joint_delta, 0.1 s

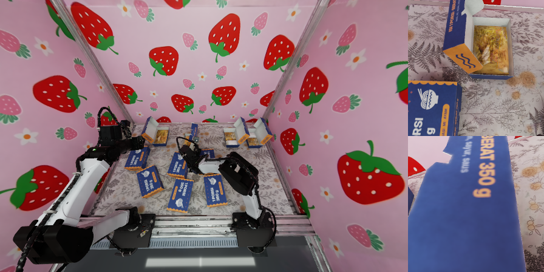R joints 52 117 67 18 38 44, 404 33 111, 90 13 -42, -3 -93 -36, 74. L joints 1 67 63 -36 -1 -3, 347 314 260, 76 2 -65, 6 -100 4, 74. Camera -73 -51 800, 64 -1 -77, -1 -100 0

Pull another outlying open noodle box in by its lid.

R495483489470553506499 L500500500500500500501
